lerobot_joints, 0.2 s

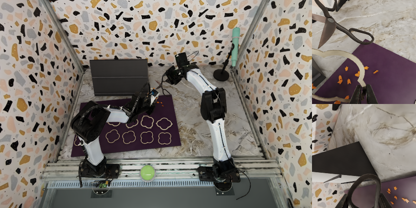R joints 21 137 124 -39 -25 68, 542 -33 141, 40 58 -71, -46 -54 -70, 39. L joints -33 103 47 25 4 11, 385 35 94, 67 -54 -51, -68 -72 -13, 6. Camera -199 -11 928, 56 4 -82, 3 -100 -2
{"right_j1.pos": 20.9, "right_j2.pos": 137.3, "right_j3.pos": 124.1, "right_j4.pos": -38.8, "right_j5.pos": -24.8, "right_j6.pos": 67.5, "right_grip.pos": 42, "left_j1.pos": -32.9, "left_j2.pos": 103.2, "left_j3.pos": 46.6, "left_j4.pos": 25.4, "left_j5.pos": 4.4, "left_j6.pos": 11.1, "left_grip.pos": 7}

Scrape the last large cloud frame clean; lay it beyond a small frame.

{"right_j1.pos": 20.9, "right_j2.pos": 137.3, "right_j3.pos": 124.1, "right_j4.pos": -38.8, "right_j5.pos": -24.8, "right_j6.pos": 67.5, "right_grip.pos": 0, "left_j1.pos": -32.8, "left_j2.pos": 101.4, "left_j3.pos": 48.3, "left_j4.pos": 26.1, "left_j5.pos": 4.9, "left_j6.pos": 13.7, "left_grip.pos": 0}
